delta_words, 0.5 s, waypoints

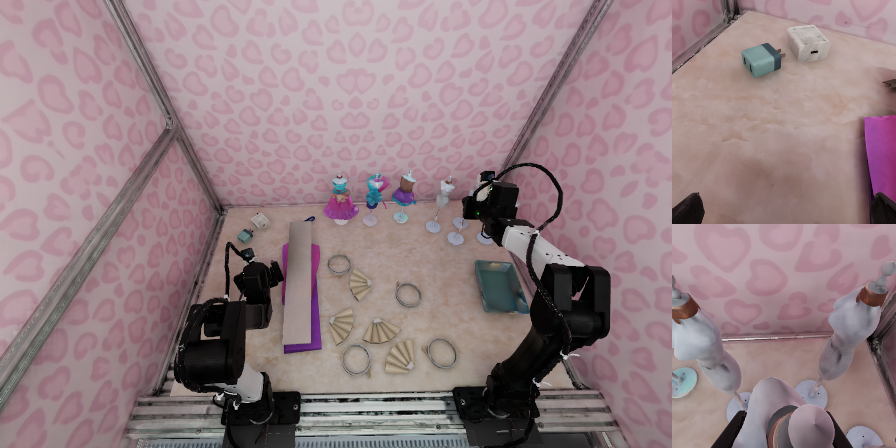R 430 669 650, 5 47 88, 100 0 -6, 38. L -277 804 485, -28 47 84, 93 -8 35, 93. Camera 878, -2 77 64, 100 2 0

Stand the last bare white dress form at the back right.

R right 2 down 21 near 1 cw 1 close 5 L tipaway 0
